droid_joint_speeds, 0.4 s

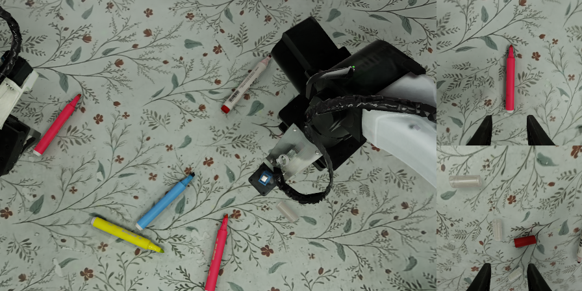R joints 23 104 79 -64 -1 -99, 312 -168 92, 4 2 -100, 85 53 5, 36. L joints -2 104 72 -39 15 35, 400 241 91, 32 -28 -91, -65 -76 0, 36. Camera 154 -6 750, 26 -5 -97, -17 -99 0

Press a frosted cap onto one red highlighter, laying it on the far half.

[0.00, 0.01, -0.05, 0.06, 0.00, -0.01, 0.62, -0.01, 0.04, -0.01, 0.05, 0.00, -0.01, 0.61]
